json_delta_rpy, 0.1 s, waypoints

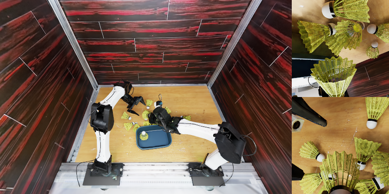R 308 27 154, 63 49 -60, 19 -85 -49, 23. L 360 95 157, -20 -66 -72, 80 -53 27, 84. Camera -118 45 884, 63 2 -77, 0 -100 -2

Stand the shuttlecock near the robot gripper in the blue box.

{"right": {"position": {"x": -61.4, "y": -73.0, "z": 3.1}, "rotation": {"roll": -13.0, "pitch": 10.3, "yaw": -0.2}, "grip": 0.20}, "left": {"position": {"x": 10.7, "y": 65.0, "z": 5.5}, "rotation": {"roll": 19.4, "pitch": -1.0, "yaw": 6.5}, "grip": 0.86}}
